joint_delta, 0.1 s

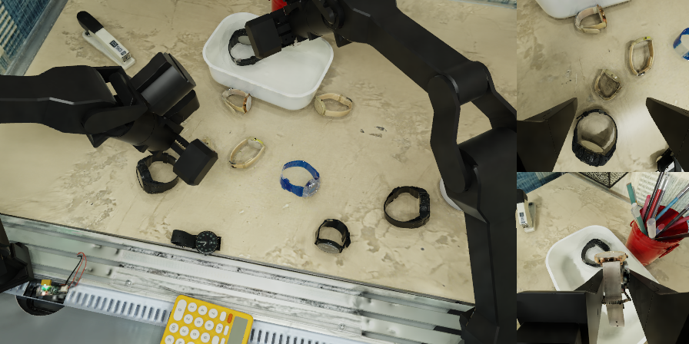R joints -18 132 118 -32 -3 -3, 488 5 145, 53 46 -72, 65 -76 0, 20. L joints 8 87 51 -29 -7 -15, 247 135 81, 38 -22 -90, -51 -86 0, 82. Camera -102 -64 710, 45 9 -89, 19 -98 0

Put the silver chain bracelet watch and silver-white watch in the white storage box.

R495552583477507509480 L500500500500500500501
